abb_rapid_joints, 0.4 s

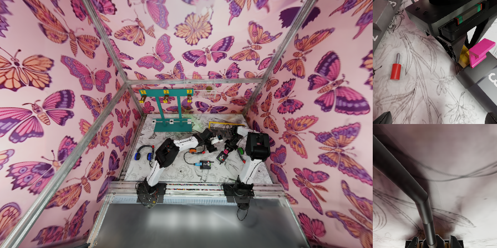R joints -5 116 76 -70 -14 37, 282 -285 18, -31 28 -91, -70 -71 1, 27. L joints -52 125 93 -15 21 21, 305 -178 80, 12 -72 -69, -99 -16 0, 85. Camera -107 35 872, 63 3 -78, 2 -100 -2
T_ROB_R: MoveAbsJ [-4.8,116.0,75.5,-69.8,-14.1,37.4], vmax, fine, tool0;
T_ROB_R: g_MoveTo 27.0;
T_ROB_L: MoveAbsJ [-52.1,125.3,92.8,-15.2,20.7,21.1], vmax, fine, tool0;
T_ROB_L: g_MoveTo 84.8;

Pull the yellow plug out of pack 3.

T_ROB_R: MoveAbsJ [-7.7,114.5,74.9,-62.7,-19.1,57.9], vmax, fine, tool0;
T_ROB_R: g_MoveTo 7.0;
T_ROB_L: MoveAbsJ [-52.1,125.3,92.8,-15.2,20.6,21.1], vmax, fine, tool0;
T_ROB_L: g_MoveTo 85.8;
